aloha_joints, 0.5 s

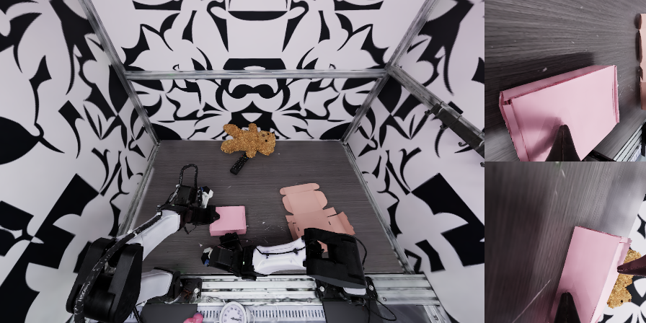R joints 81 118 65 -4 41 -45, 181 119 24, 71 29 -64, 59 27 76, 0. L joints -12 78 33 -19 32 -16, 251 163 55, 24 -59 -77, -12 -80 58, 0. Camera -48 65 802, 62 -1 -78, -1 -100 0
[-0.204, 1.360, 0.579, -0.329, 0.559, -0.277, 0.00, 1.413, 2.066, 1.133, -0.073, 0.721, -0.790, 0.00]

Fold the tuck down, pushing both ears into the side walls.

[-0.207, 1.365, 0.573, -0.347, 0.546, -0.274, 0.00, 1.369, 2.072, 1.154, -0.085, 0.679, -0.827, 0.00]
